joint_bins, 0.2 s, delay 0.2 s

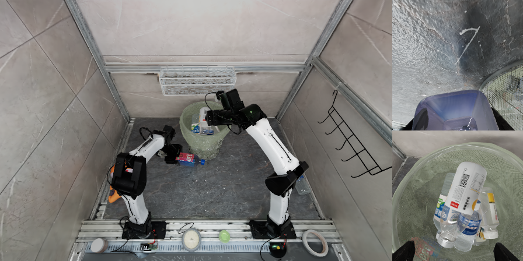R joints 34 112 134 -64 3 19, 424 -30 347, 63 37 -69, 31 -93 -21, 80. L joints -14 106 78 -55 22 -91, 342 154 89, 2 -40 -92, 97 -22 12, 59. Camera -114 57 902, 64 0 -77, 0 -100 0

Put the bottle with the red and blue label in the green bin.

128 129 129 128 128 127 224 127 128 128 129 127 128 93
